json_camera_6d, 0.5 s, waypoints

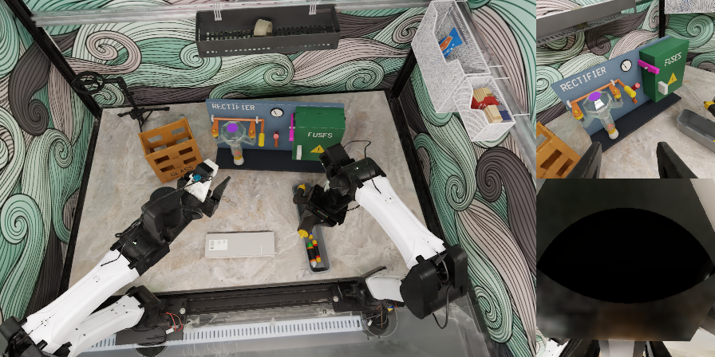R 114 106 873, -43 51 75, 83 55 10, 34. L -122 -8 791, 51 -63 59, 82 57 -10, 49. Camera 992, -1 -46 -89
{"right": {"position": [0.114, 0.106, 0.873], "rotation": [0.366, -0.660, 0.656, 0.827, 0.554, 0.097], "gripper": 0.034}, "left": {"position": [-0.122, -0.008, 0.791], "rotation": [0.274, -0.526, -0.805, 0.816, 0.571, -0.095], "gripper": 0.049}}

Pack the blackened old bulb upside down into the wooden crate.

{"right": {"position": [0.021, 0.056, 0.878], "rotation": [0.428, -0.400, 0.810, 0.642, 0.765, 0.038], "gripper": 0.023}, "left": {"position": [-0.119, 0.063, 0.810], "rotation": [0.329, -0.275, -0.903, 0.586, 0.809, -0.033], "gripper": 0.050}}
